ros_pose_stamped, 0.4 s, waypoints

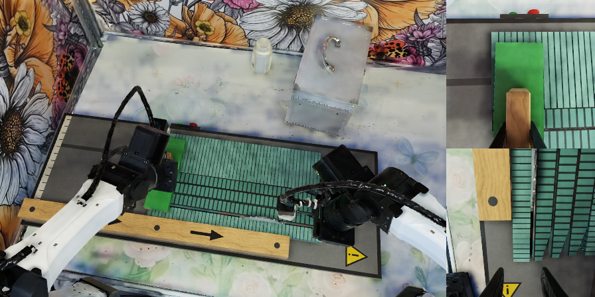R 171 -135 134, 3 24 -97, 99 -13 0, 38. L 302 200 100, 49 -10 -87, -15 -99 3, 20. Camera -37 37 896, 45 3 -89, 3 -100 -2
right_pose: {position: {x: 0.1713, y: -0.1351, z: 0.1335}, orientation: {x: -0.745, y: -0.656, z: -0.092, w: 0.080}}
right_gripper: {position: 0.0375}
left_pose: {position: {x: 0.3021, y: 0.1999, z: 0.0998}, orientation: {x: 0.963, y: -0.071, z: 0.257, w: 0.034}}
left_gripper: {position: 0.0199}

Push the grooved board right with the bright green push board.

right_pose: {position: {x: 0.1711, y: -0.1352, z: 0.1335}, orientation: {x: -0.745, y: -0.656, z: -0.092, w: 0.080}}
right_gripper: {position: 0.0374}
left_pose: {position: {x: 0.3011, y: 0.2411, z: 0.1248}, orientation: {x: 0.964, y: -0.072, z: 0.253, w: 0.029}}
left_gripper: {position: 0.0000}
